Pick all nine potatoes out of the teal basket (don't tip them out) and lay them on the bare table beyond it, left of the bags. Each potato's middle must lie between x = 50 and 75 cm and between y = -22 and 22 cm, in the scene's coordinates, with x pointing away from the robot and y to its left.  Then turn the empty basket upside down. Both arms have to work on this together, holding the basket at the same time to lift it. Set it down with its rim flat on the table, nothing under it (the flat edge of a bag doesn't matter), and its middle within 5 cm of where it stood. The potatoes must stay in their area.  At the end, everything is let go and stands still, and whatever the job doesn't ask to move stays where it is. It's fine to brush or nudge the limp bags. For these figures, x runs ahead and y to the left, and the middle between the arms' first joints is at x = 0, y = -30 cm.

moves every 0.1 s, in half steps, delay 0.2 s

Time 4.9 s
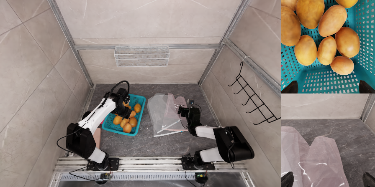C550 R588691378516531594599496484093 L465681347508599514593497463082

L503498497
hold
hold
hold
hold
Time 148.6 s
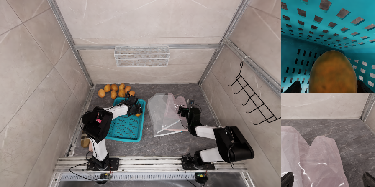C550 R588691378516531594599496484092 L490712372528587540592464514074

L505512509502498501495
L504508508502498501495
L501504506502498501492
L499504504500498503492
L497504503500498503492
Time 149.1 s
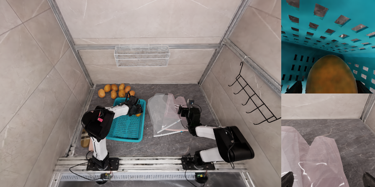C550 R588691378516531594599496484092 L491713374529586541592463513069

L496506502497498503492
L496506502497498503492
L496504502497498503492
L494504501499500502492
L494504501499500502495
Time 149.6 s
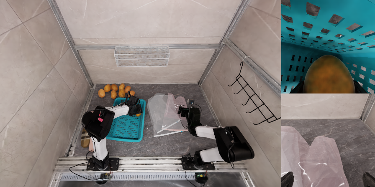C550 R588691378516531594599496484092 L492713374529586542592462513061

L496504499499500502495
L497504497499500502506
L497504497
L497504497
L497504497
L497504497
L497504497
L497504497
L498504496
L498504496
L497504497
L497504497
L497504497
L500504497
L500504497
L497504497
L497502497
L497502497
hold
L498502499
L500502497
L500504497
L498502499
L497502497
L497502497
hold
L497466495
L496428492
L493380489500500503500
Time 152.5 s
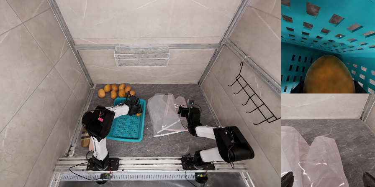C550 R588691378516531594599496484092 L492713374529586542592462513061

L496336489502498501500
L508342506511500493500
L506322518516500490500
L496322512511498493500
L498354509511500493500
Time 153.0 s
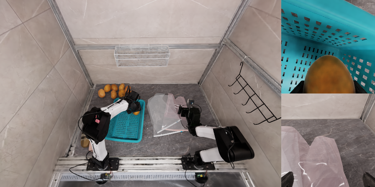C550 R588691378516531594599496484092 L488701371521591536594471517061

L470356525513500493500
L434374534509498495500
L416390550508498496500
L424410559512500494500
L439448551509504495500
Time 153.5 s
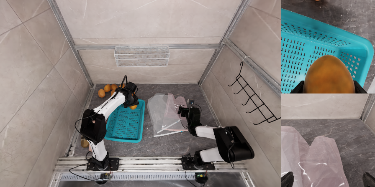C550 R588691378516531594599496484092 L480683374516592535595476519061

L467468535506508492500
L468464543509508492500
L463452555516506490500
L452446566519504489500
L462448557519504489500
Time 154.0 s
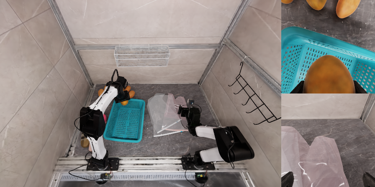C550 R588691378516531594599496484092 L464682382510595531596482522061

L461452558518504491500
L461454561518506491500
L450454568519506492500
L459452560519504492500
L456452557518504494500
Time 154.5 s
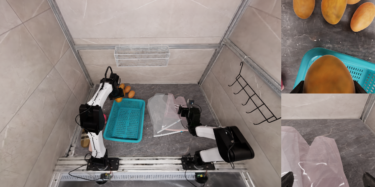C550 R588691378516531594599496484092 L451683390508595529596485523061

L457452560519504495500
L447454568519504495500
L458456559518504494500
L453458558518502494500
L453460558518504497500
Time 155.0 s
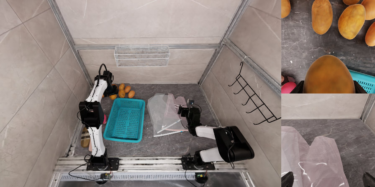C550 R588691378516531594599496484092 L437685397505596528596488524061

L446462567518504497500
L456462557519502495500
L457478553518502497500
L462492547515502497500
L458500559520502498500
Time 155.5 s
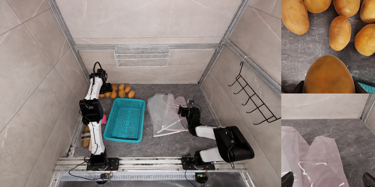C550 R588691378516531594599496484092 L427687404502596527596491525061

L468492556520502498500
L475502550521502499500
L484506554526502500500
L489518555527500501500
L490508554527500501500
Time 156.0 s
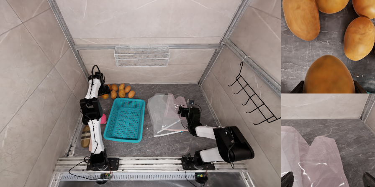C550 R588691378516531594599496484092 L419699407501597522597493525061

L490502556528500500500
L493494556530500501500
L496498553527498499500
L497496549524498499500
L498486550527498499500
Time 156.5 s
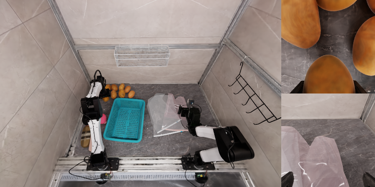C550 R588691378516531594599496484092 L418710407498598522597496525061

L499482548527498499500
L502480545525500497500
L502472548525500497500
L502476548525500497500
L502482548525498497500
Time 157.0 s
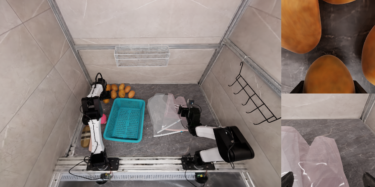C550 R588691378516531594599496484092 L418714407497597522597497525061

L502482548525500497500
L501482550525500497500
L501482550525498497500
L502482548525498497500
L502482548525500497500
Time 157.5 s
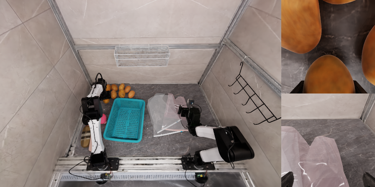C550 R588691378516531594599496484092 L418714407497597523597497525061

L501482550524500496500
L501482550524500496500
L501482550524500496500
L502482548524500496500
R493472492489496507460 L504476547524500496500
R486444486480494512460 L506470546524500496500
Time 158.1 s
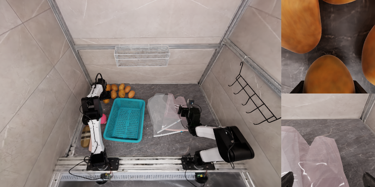C550 R588691378516531594599496484092 L418714407497597523597497525061

R481430485477492515472 L506468546524500496500
R471432479469490519492 L506476546524500496500
R464468468454488519500 L505486545524498496500
R463494463448488517500 L505490545524498496500
R449494459449488518500 L502490545524498496517
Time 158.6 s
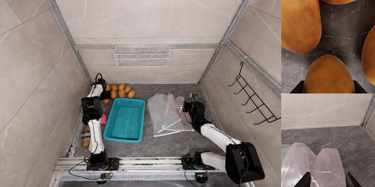C550 R585673378511537592599503487047 L418714407497597523597497525061

R432492453449486518500 L502488545523498498517
R433492456455488518500 L503486544521500496511
R427494459456488519500 L506454541522500495500
R423506461454490519500 L504426539524500496500
R426514464455492518500 L506416533522500495500
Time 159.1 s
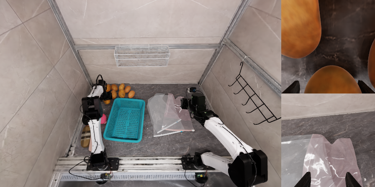C550 R576666374500554584599511494047 L417718408496597523597498525077

R424514464458492517500 L507388529521500496500
R425514465459494519500 L508362525522500495500
R424512467461492517500 L510346523522500495500
R420512469461492517500 L515338507516506490495
R418514467461492517500 L521334494508512483495
